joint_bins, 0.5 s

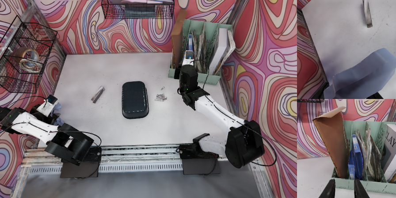R joints 24 66 41 13 31 5, 376 -237 275, 97 -14 -18, -15 -99 1, 28. L joints 65 56 47 -66 40 97, 173 421 172, 68 -8 -73, -47 -82 -34, 55. Camera -187 -44 882, 51 -1 -86, -3 -100 -1

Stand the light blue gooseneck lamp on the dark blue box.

128 128 128 128 128 128 78 128 127 128 128 127 128 73
